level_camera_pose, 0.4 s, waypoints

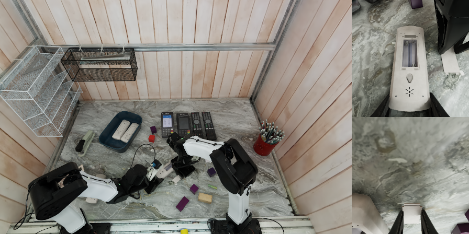R 13 876 369, -14 98 -15, 66 -2 -75, 24. L -93 877 364, 59 63 51, 66 0 -75, 48. Camera 891, -1 77 64, 100 1 0
R503719342486598485566498425024 L477719341559563551566500425048

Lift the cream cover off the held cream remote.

R503718343485598486566500425019 L477719341560562551565499424042
